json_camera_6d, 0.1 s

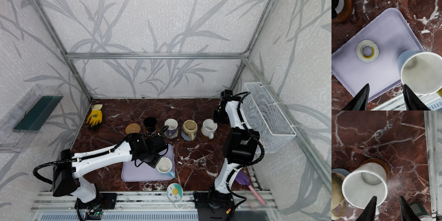R 332 75 901, 8 49 87, 97 16 -19, 38. L -71 252 759, 11 43 90, 84 44 -32, 54. Camera 883, 0 -64 -77
{"right": {"position": [0.332, 0.075, 0.901], "rotation": [0.232, -0.854, 0.466, 0.969, 0.162, -0.185], "gripper": 0.038}, "left": {"position": [-0.071, 0.252, 0.759], "rotation": [0.536, -0.785, 0.312, 0.837, 0.445, -0.319], "gripper": 0.054}}

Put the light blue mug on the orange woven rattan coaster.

{"right": {"position": [0.332, 0.075, 0.901], "rotation": [0.232, -0.854, 0.466, 0.969, 0.162, -0.185], "gripper": 0.038}, "left": {"position": [-0.065, 0.252, 0.752], "rotation": [0.470, -0.846, 0.252, 0.872, 0.401, -0.280], "gripper": 0.038}}
